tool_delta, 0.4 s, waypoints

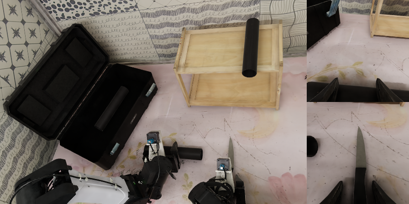R -33 853 273, 13 61 78, 99 -1 -16, 49. L -213 816 389, 14 42 90, 99 -4 -14, 61. Camera 866, -25 79 56, 95 30 0

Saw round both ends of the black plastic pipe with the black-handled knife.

R499501500500500500456 L470497498498489504499
